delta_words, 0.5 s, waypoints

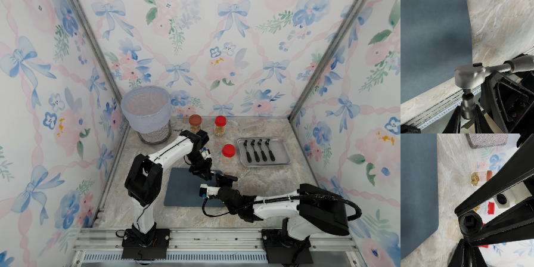R 89 779 361, -29 34 89, 2 -93 37, 10. L 42 762 346, 45 81 -37, 85 -52 -9, 15. Camera 901, 0 78 63, 100 -1 0

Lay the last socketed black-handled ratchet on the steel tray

R right 0 tipaway 0 close 10 L right 2 down 3 away 4 tipaway 0 close 15
